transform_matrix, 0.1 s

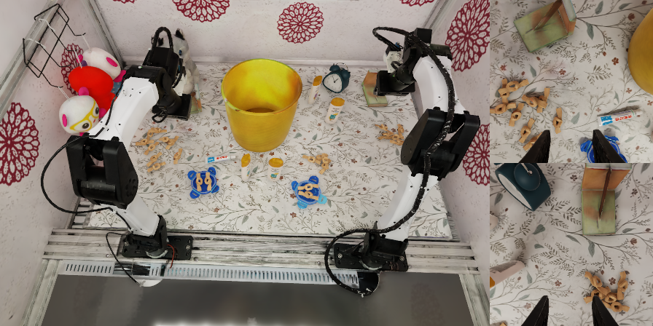R 485 -364 164, 40 2 -91, 4 -100 -1, 37. L 361 263 171, 34 -5 -94, -12 -99 1, 39. Camera -190 34 873, 49 3 -87, 5 -100 -1
right matrix: 0.913 0.045 0.404 0.485 0.038 -0.999 0.024 -0.364 0.405 -0.006 -0.914 0.164; gripper: 0.037
left matrix: 0.933 -0.116 0.342 0.361 -0.105 -0.993 -0.050 0.263 0.345 0.011 -0.939 0.171; gripper: 0.039

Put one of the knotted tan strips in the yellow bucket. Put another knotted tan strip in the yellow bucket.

right matrix: 0.972 -0.012 0.235 0.458 -0.008 -1.000 -0.018 -0.429 0.235 0.016 -0.972 0.104
left matrix: 0.986 -0.108 0.126 0.328 -0.107 -0.994 -0.014 0.286 0.127 0.000 -0.992 0.110
